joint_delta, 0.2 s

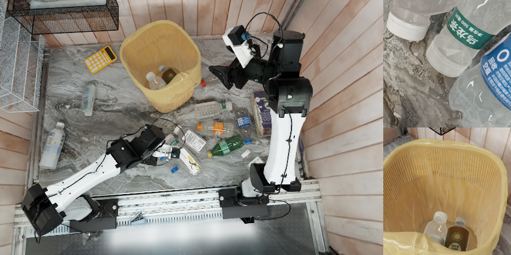R joints -2 98 137 -76 -44 -27, 370 -206 467, 60 68 -43, 74 -67 -3, 79. L joints -56 88 67 -44 -9 56, 228 22 135, 36 -25 -90, -86 27 -42, 94. Camera 21 -95 1075, 26 -2 -97, -8 -100 0

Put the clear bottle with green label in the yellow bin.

R498496495499481497501 L456586622350522558500
